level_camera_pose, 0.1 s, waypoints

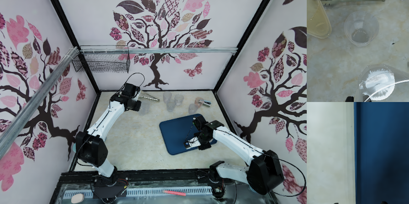R 298 800 308, -1 100 2, -25 -2 97, 37. L -110 657 521, 18 83 53, 95 0 -32, 8. Camera 878, 1 76 65, 100 -1 0
R574700327499600502475498597037 L472664380518583553595500468008

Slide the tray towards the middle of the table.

R575711327500600500476500597036 L472664380518583553595500468000
